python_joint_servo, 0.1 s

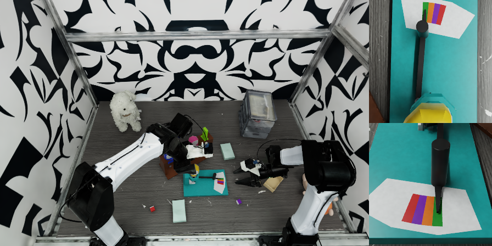R joints -2 110 45 -32 -65 -96, 258 -163 40, -2 91 -42, 100 2 0, 45. L joints -37 94 79 -53 22 47, 253 32 166, 0 -48 -88, -100 -3 1, 55. Camera -124 68 889, 63 -1 -78, -1 -100 0
right.servo_j([-0.036, 1.927, 0.789, -0.551, -1.142, -1.682])
right.gripper.move(0.045)
left.servo_j([-0.643, 1.648, 1.371, -0.933, 0.383, 0.817])
left.gripper.move(0.055)

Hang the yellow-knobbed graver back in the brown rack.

right.servo_j([-0.036, 1.927, 0.789, -0.550, -1.142, -1.682])
right.gripper.move(0.046)
left.servo_j([-0.587, 1.692, 1.536, -1.047, 0.308, 0.700])
left.gripper.move(0.068)
